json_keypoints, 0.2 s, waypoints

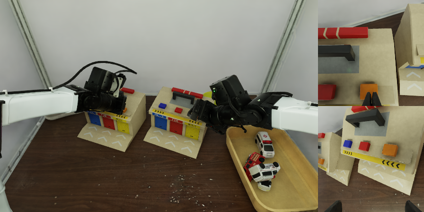R 336 -130 201, 64 37 -67, -7 -85 -53, 74. L 452 153 173, 71 -28 -65, -38 -93 -1, 0. Camera -177 16 669, 78 -1 -63, -1 -100 0
{"right": {"points": [259.4, -174.3, 282.0, 339.3, -90.5, 225.8, 333.1, -169.8, 176.5]}, "left": {"points": [366.7, 187.6, 250.7, 447.7, 144.2, 172.9, 455.3, 162.7, 173.1]}}

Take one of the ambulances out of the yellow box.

{"right": {"points": [246.1, -208.0, 268.3, 328.6, -135.2, 201.0, 302.2, -211.4, 152.2]}, "left": {"points": [373.5, 188.1, 256.8, 454.5, 145.0, 178.9, 462.0, 163.5, 178.9]}}
